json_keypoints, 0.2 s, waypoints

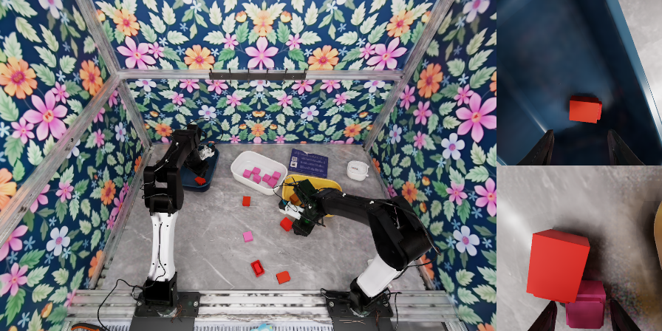R 263 -155 21, 9 15 -98, 82 -57 -1, 52. L 503 272 70, 14 -1 -99, -60 -79 -8, 56. Camera -152 50 875, 65 0 -76, 0 -100 0
{"right": {"points": [252.0, -172.5, 138.9, 233.7, -134.2, 21.0, 292.8, -175.0, 20.5]}, "left": {"points": [485.2, 272.6, 188.5, 479.5, 241.5, 66.7, 525.5, 301.8, 72.9]}}

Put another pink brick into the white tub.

{"right": {"points": [253.4, -171.6, 138.1, 238.6, -131.2, 20.5, 297.3, -172.4, 20.8]}, "left": {"points": [461.0, 257.0, 233.5, 455.4, 224.4, 112.0, 496.4, 288.3, 116.8]}}
